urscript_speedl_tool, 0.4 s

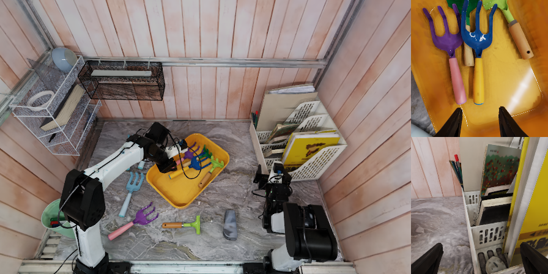R 274 806 449, 15 15 98, 99 -1 -15, 89. L -147 819 477, 35 92 19, 49 0 -87, 42. Camera 933, 0 79 61, 100 0 0

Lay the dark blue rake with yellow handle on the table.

speedl(in_tool([0.000, 0.000, 0.000, 0.00, 0.00, 0.00]), a=5) # right
rq_move(0) # right
speedl(in_tool([0.009, -0.003, 0.082, 0.00, 0.01, 0.00]), a=5) # left
rq_move(132) # left
